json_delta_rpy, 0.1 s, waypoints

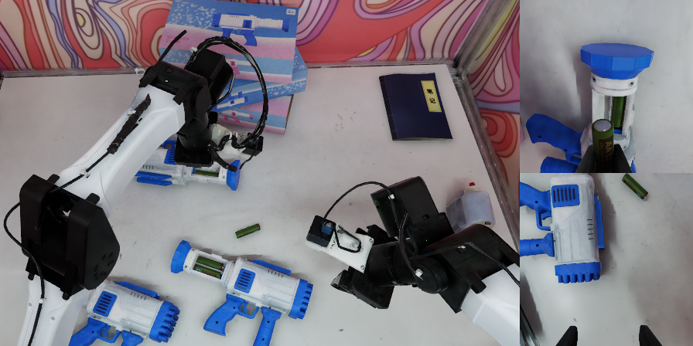R 208 -163 138, 19 41 -89, 90 -43 0, 45. L 453 71 93, 15 -2 -99, -98 11 -15, 13. Camera 20 -17 795, 49 -3 -87, -3 -100 2

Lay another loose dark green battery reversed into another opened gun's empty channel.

{"right": {"position": {"x": -0.2, "y": -0.4, "z": 0.4}, "rotation": {"roll": -0.3, "pitch": 0.3, "yaw": 0.0}}, "left": {"position": {"x": 9.0, "y": -6.4, "z": -17.5}, "rotation": {"roll": -1.3, "pitch": -0.1, "yaw": -4.1}, "grip": 0.00}}
